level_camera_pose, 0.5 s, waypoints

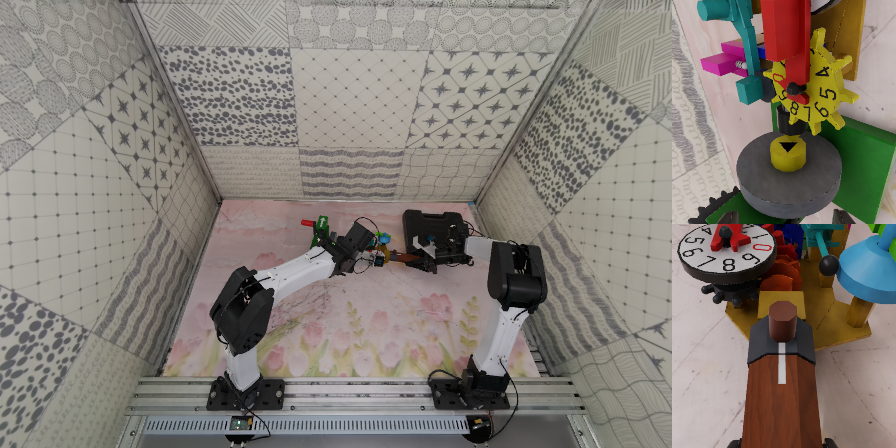R 277 825 520, -86 47 17, 20 1 98, 32. L 42 737 494, 6 75 66, -18 65 -73, 46. Camera 888, 1 77 64, 100 -2 0
R569706380414547517520501598032 L510684373506575566482565427046

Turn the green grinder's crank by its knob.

R572704379414548518520500598000 L511684373506575566482566427046
